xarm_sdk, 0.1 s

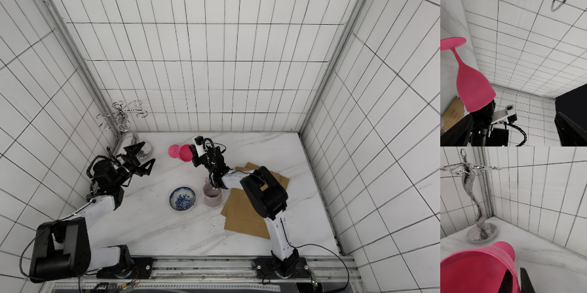R 469 72 183, 73 68 -8, 68 -74 -3, 8. L 387 247 248, 84 -54 -3, 18 22 96, 93. Camera -126 -59 899, 64 0 -77, 0 -100 0
right.set_servo_cartesian([469.4, 72.1, 183.3, -160.2, -85.1, 22.8])
right.set_gripper_position(76)
left.set_servo_cartesian([386.6, 246.9, 248.1, 91.8, 16.3, 57.9])
left.set_gripper_position(850)

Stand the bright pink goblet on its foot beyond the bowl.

right.set_servo_cartesian([462.4, 73.5, 196.4, -179.7, -73.1, 42.7])
right.set_gripper_position(0)
left.set_servo_cartesian([385.0, 245.1, 233.9, 95.0, 18.2, 57.3])
